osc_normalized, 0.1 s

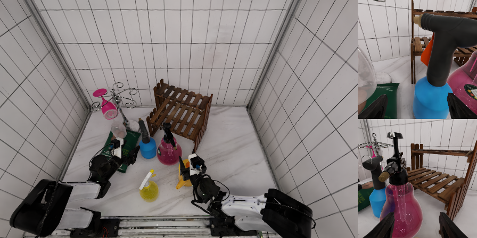R 244 -103 193, 94 33 5, 33 -94 1, 61. L 333 174 150, 88 -47 -7, -47 -88 5, 79. Camera -126 -59 887, 65 -1 -76, -1 -100 0

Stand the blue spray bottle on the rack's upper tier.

[-0.001, 0.028, -0.002, -0.009, 0.002, 0.016, -0.28, 0.000, 0.000, 0.000, 0.000, 0.000, 0.000, -0.68]
